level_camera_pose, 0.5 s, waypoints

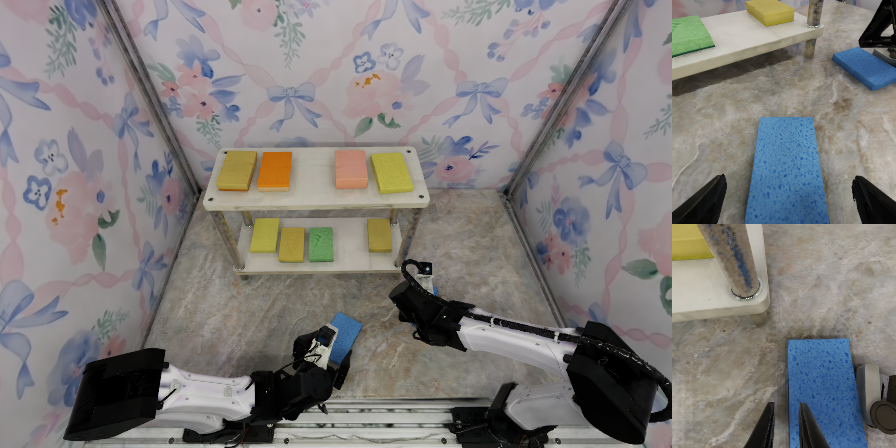R 215 795 389, 9 72 69, 99 -1 -12, 16. L -8 799 270, 44 43 78, 87 1 -50, 91. Camera 872, 0 78 63, 100 0 0
R554699347509572569599499488016 L498700317544543578587501450091

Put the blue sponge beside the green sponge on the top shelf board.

R561700342507575566600500490016 L498699318544543579587501451092
